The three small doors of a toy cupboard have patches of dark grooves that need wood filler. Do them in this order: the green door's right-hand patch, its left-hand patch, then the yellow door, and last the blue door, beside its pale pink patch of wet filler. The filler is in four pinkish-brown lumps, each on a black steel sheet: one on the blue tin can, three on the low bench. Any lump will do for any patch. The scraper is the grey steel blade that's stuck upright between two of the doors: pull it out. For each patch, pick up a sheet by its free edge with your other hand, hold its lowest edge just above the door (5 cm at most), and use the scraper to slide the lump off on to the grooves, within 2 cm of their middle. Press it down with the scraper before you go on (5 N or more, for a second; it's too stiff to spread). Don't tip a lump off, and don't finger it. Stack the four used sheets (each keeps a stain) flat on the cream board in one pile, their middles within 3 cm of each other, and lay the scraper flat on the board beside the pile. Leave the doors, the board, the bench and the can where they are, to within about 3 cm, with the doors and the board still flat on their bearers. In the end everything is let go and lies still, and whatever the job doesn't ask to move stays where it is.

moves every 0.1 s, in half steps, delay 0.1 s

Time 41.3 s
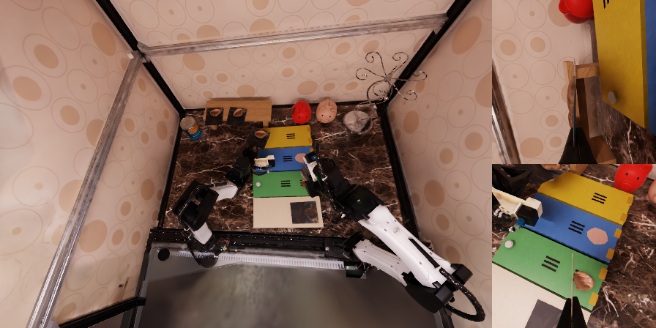C566 R534687312471575559591503540002 L483705355541522589485597483002

L527484326494578498499
L525496324492578500499
R477498491 L523508322490576503499
R453498485 L521514320488576503499
R410496472 L520526344490566503499
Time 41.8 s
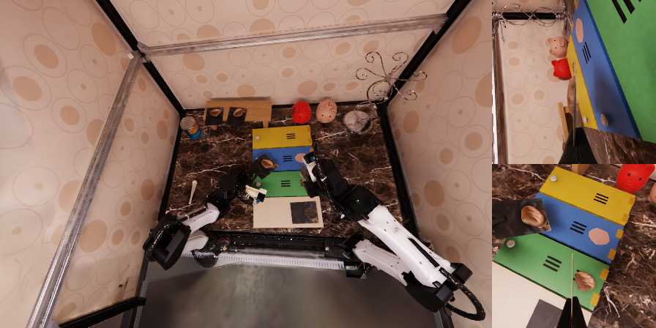C566 R530686310469575558590503544002 L485708321574531559475595482002

R388496465500508500499 L522536368490558503499
R378500466502514498499 L523542420494540502499
R384506473502518498499 L526538460500524498499
R414524495502522498499 L521512491506512494499
R435538514504522498499 L516486499511506489499
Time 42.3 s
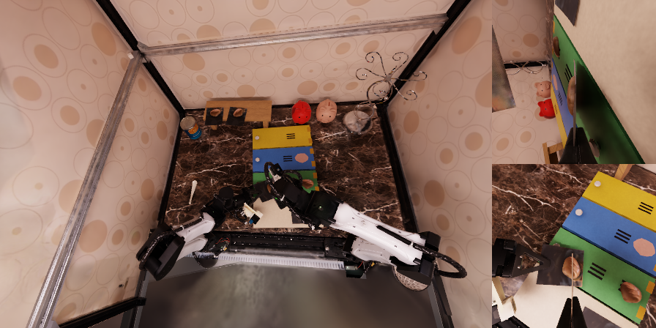C566 R500687302466576555587504549002 L488718306585537538467593482002

R458544527504520498499 L508484496508504494499
R462540530506516500499 L506484496506504494499
R478520525506512502499 L506484496506502494499
R489504517506510504499 L506484498506502494499
R501494512506508502499 L506484498506502494499
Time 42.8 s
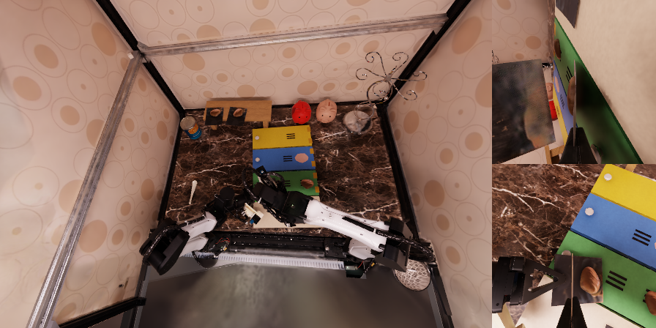C566 R493695305470577557590502544002 L488718306585537537468593483002

R505492510506508502499 L504484502506502494499
R508496507504508500499 L504484502504500496499
R510498507504508498499 L502488502
R508498505504506498499 L500492502
R508500503 L500496502
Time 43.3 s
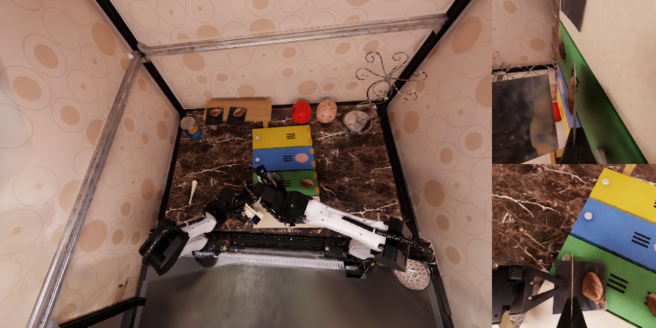C566 R493694306470575559591503542002 L489716305587534537469594486002

R506500502
R504502500
R502502498
R502502498
R502502498
